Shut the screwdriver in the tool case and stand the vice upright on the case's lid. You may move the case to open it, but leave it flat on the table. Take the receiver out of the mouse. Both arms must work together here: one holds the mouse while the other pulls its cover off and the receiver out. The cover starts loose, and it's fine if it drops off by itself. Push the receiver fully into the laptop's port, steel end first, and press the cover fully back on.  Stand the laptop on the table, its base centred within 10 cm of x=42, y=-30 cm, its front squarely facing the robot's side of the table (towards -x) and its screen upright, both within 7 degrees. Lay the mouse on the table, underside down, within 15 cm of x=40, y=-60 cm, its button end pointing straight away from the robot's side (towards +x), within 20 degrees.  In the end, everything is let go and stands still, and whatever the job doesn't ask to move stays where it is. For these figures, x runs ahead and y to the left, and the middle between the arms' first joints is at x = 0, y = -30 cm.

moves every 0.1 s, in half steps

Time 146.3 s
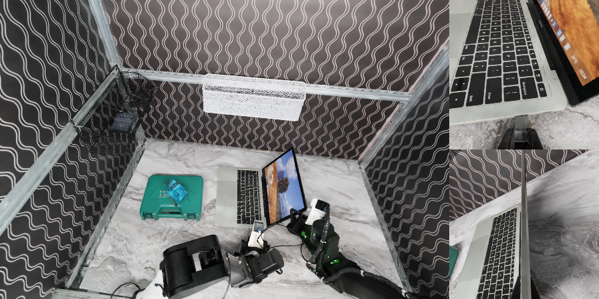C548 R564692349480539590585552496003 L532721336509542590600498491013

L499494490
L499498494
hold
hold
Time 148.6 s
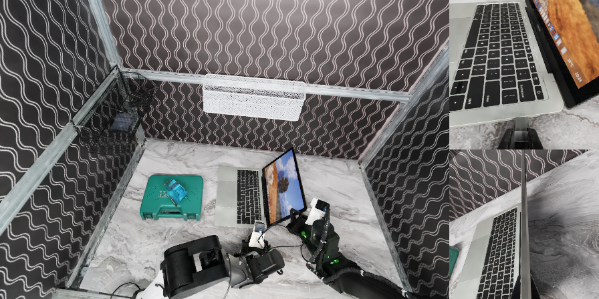C548 R564692349480539590585552496003 L532721337510540591599498490013

L500504500
L500504500
L500504500
L500504500
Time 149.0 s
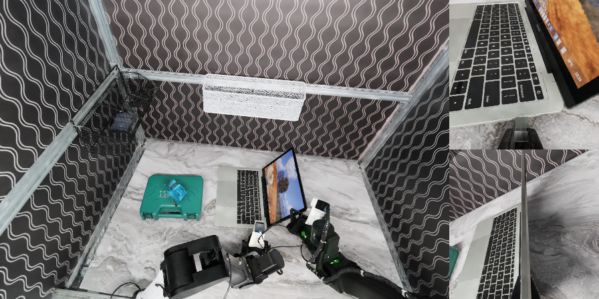C548 R564692349480539590585552496003 L532721337510540591599498490013

L500504500
L500504500
hold
L500504500
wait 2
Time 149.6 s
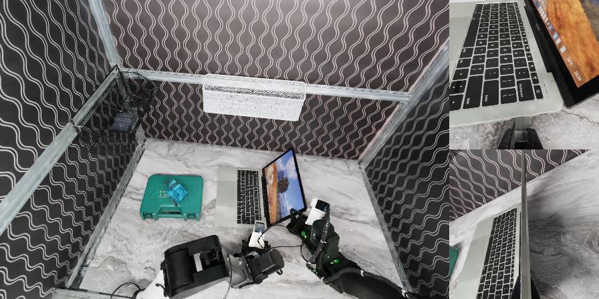C548 R564692349480539590585552496003 L533721337511541591599498489013

hold
L498494500
L498494500
L498496500
L498496502
L498496504
L499496506
L499496506
L498496504
L498496504
L498496504
L498496504
L500496504
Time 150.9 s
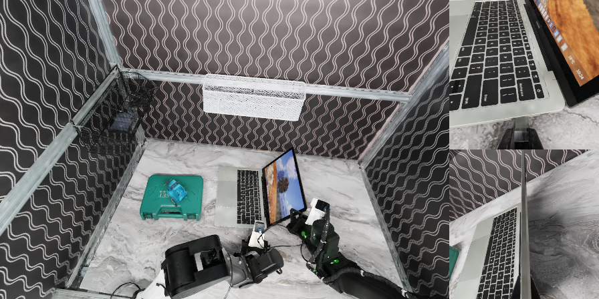C548 R564692349480539590585552496003 L533722337511541591599498489013

L500496504
L500496504
L500496504
L500496504
L500496502
L500496502
L500496502
L498496502498494500500
L494496503498492500500
L492496503498498500500
L488498501498506500500
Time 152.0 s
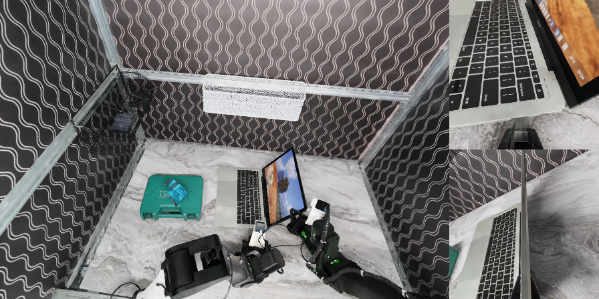C548 R564692349480539590585552496003 L533722337510542590599499490013

L486498502496500500500
L484498502496492500500
L482498502496492502500
L478498502496496502500
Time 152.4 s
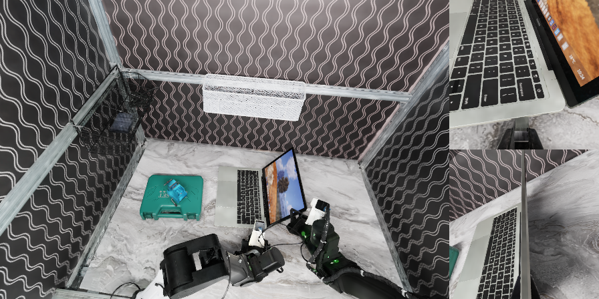C548 R564692349480539590585552496003 L533722337510544589599499489013

L478498502
L478498502
L480498502
L480498502500494504500
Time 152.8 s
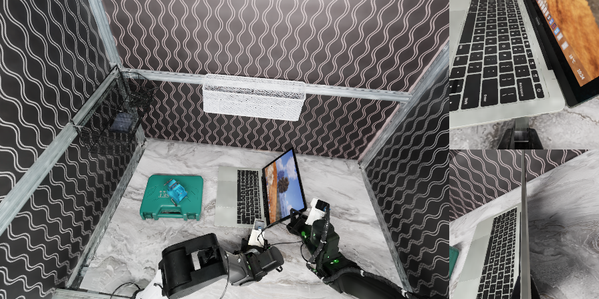C548 R564692349480539590585552496003 L532722337511545589599498488013

L480500502502494504500
L482500502502494504500
L488500501
L490500499
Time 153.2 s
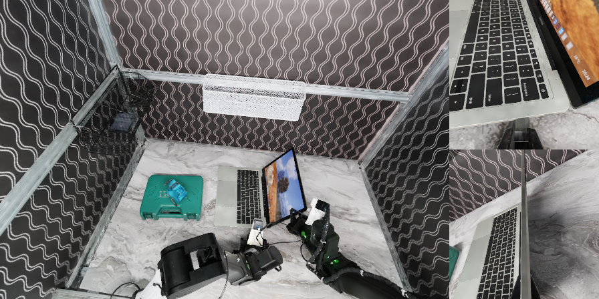C548 R564692349480539590585553496003 L531722337511545589599498489013

L490498499
L490500499
L490500499
L492498499
